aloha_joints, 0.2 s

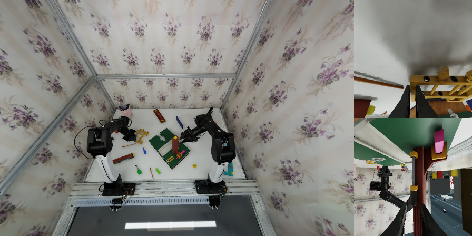R joints 9 106 83 -86 -61 71, 262 -114 185, -28 84 -46, -95 -31 1, 22. L joints 4 118 81 -57 17 -55, 361 281 21, -3 -29 -96, 86 -49 12, 7. Camera -128 -71 883, 65 -1 -76, -2 -100 0
[0.065, 2.053, 1.417, -0.994, 0.291, -0.961, 0.09, 0.152, 1.845, 1.443, -1.493, -1.057, 1.237, 0.27]

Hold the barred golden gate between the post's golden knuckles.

[0.067, 2.011, 1.483, -1.092, 0.295, -0.956, 0.00, 0.152, 1.845, 1.443, -1.493, -1.057, 1.237, 0.26]
